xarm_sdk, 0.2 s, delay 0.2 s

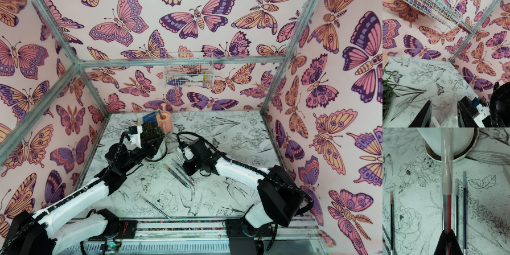R 253 -18 118, 27 59 -77, 69 -67 -27, 6. L 308 92 276, 75 -66 -7, -53 -65 54, 32. Camera -119 -64 864, 64 1 -77, -1 -100 -2
right.set_servo_cartesian([253.0, -17.6, 117.7, -160.5, -35.7, 34.4])
right.set_gripper_position(55)
left.set_servo_cartesian([307.5, 91.6, 276.2, 97.4, -57.1, 42.2])
left.set_gripper_position(286)

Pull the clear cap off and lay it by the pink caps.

right.set_servo_cartesian([274.4, -14.5, 169.9, -148.8, -50.7, 27.6])
right.set_gripper_position(0)
left.set_servo_cartesian([299.3, 54.1, 263.1, 93.5, -57.4, 40.9])
left.set_gripper_position(284)
